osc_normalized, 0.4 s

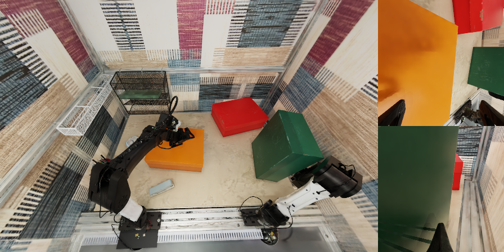R 318 -513 92, 96 27 -7, 27 -96 -4, 0. L 355 67 183, 24 -67 -70, -3 -72 69, 93. Camera -42 57 796, 63 -1 -78, -3 -100 -1

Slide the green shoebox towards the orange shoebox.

[0.101, 0.079, -0.018, 0.040, 0.088, 0.052, 1.00, -0.082, -0.349, -0.012, -0.040, -0.026, 0.023, -1.00]
